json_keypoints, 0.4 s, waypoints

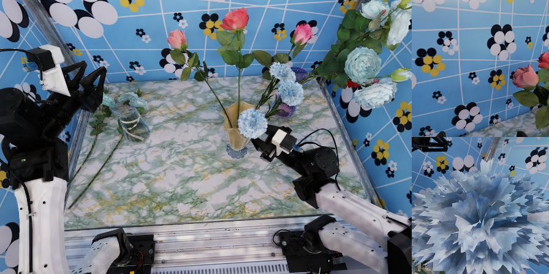R 253 -100 320, 51 79 33, 70 -61 38, 28. L 332 272 475, 90 -42 9, -42 -91 0, 52. Camera -88 29 827, 53 -1 -85, -5 -100 -2
{"right": {"points": [192.1, -195.6, 280.2, 236.4, -85.7, 311.2, 270.2, -115.2, 329.5]}, "left": {"points": [224.0, 322.2, 464.0, 317.2, 239.2, 474.7, 347.5, 304.3, 474.9]}}

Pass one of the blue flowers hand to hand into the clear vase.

{"right": {"points": [193.2, -193.5, 280.1, 238.8, -84.5, 312.0, 271.4, -114.0, 330.6]}, "left": {"points": [224.0, 322.2, 464.0, 317.1, 239.2, 474.8, 347.5, 304.3, 474.9]}}
